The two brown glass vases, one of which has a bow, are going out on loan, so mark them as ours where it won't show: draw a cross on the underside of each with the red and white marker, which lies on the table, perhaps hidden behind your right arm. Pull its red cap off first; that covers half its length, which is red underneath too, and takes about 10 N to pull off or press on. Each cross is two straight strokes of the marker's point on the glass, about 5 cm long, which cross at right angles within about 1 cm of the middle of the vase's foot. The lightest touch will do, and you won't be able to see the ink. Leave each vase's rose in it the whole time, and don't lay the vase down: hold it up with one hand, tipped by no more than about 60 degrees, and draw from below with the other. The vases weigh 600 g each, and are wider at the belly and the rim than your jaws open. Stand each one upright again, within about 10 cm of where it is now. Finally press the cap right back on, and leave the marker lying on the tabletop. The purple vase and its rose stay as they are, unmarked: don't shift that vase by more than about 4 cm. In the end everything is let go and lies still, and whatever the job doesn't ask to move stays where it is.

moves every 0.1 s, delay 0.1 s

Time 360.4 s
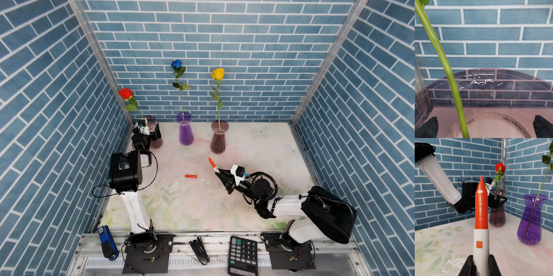C551 R515670341415487551551500586014 L419680424498500600600502502092

L502515500494501499500
L502515500494501499500
L502512496495501499500
L502509492497501499500
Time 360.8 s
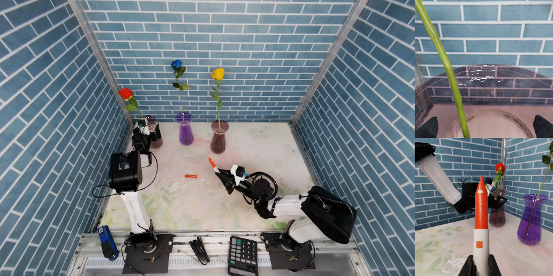C551 R515670341415487551551500586014 L419681424498502600600502502092

L502506477
L502505463
L503501451
L504494447
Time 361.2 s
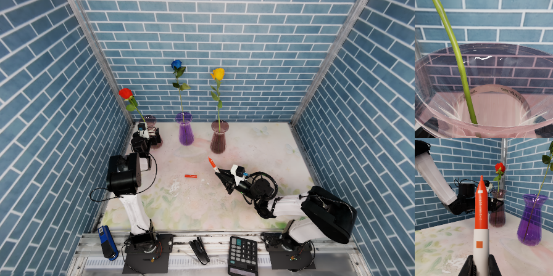C551 R515670341415487551551500586014 L419685416497507600600501503092

L516491456504504500500
L526491466504507500500
L547494487504512500500
L564499500503516500500
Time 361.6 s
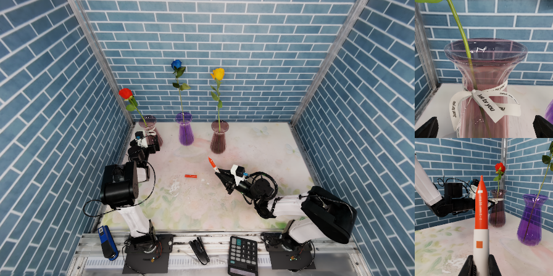C551 R515670341415487551551500586014 L421683402498506600600501502092

L579502508502519500500
L581504508501519500500
L578505507501518500500
L577507506501518500500
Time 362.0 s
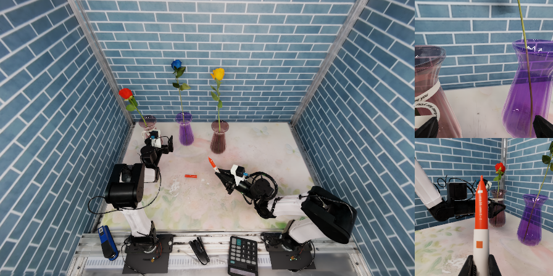C551 R515670341415487551551500586014 L445681403517504598598501483092

L577510502500517500500
L578511499499517500500
L578510494499517500500
L576510492499516500500
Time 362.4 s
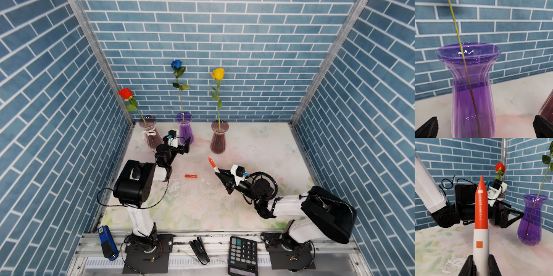C551 R515670341415487551551500586014 L471680403537503593593502463092

L574514488498516500500
L573516485498515500500
L566517483497514501500
L560516482497512501500
